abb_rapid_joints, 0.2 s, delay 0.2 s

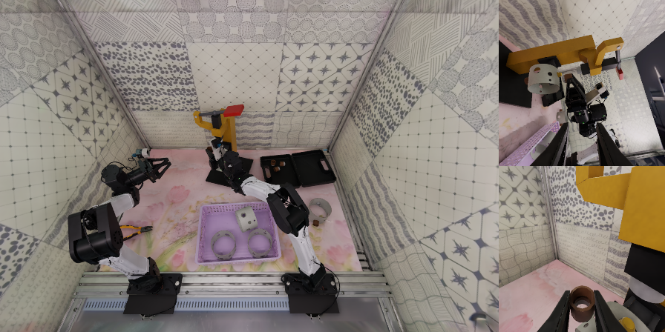R joints 41 124 92 33 0 -1, 498 116 253, 77 64 0, 64 -77 1, 27. L joints 20 94 49 57 76 -90, 399 284 280, 56 -82 7, -19 -5 98, 32. Camera -118 -60 895, 63 -1 -78, 0 -100 1
T_ROB_R: MoveAbsJ [40.6,124.3,91.7,33.2,-0.1,-1.2], vmax, fine, tool0;
T_ROB_R: g_MoveTo 26.9;
T_ROB_L: MoveAbsJ [20.5,93.6,49.0,57.0,76.2,-90.3], vmax, fine, tool0;
T_ROB_L: g_MoveTo 31.9;

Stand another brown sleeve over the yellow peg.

T_ROB_R: MoveAbsJ [37.7,125.8,93.2,33.3,0.2,-1.0], vmax, fine, tool0;
T_ROB_R: g_MoveTo 0.0;
T_ROB_L: g_MoveTo 31.7;
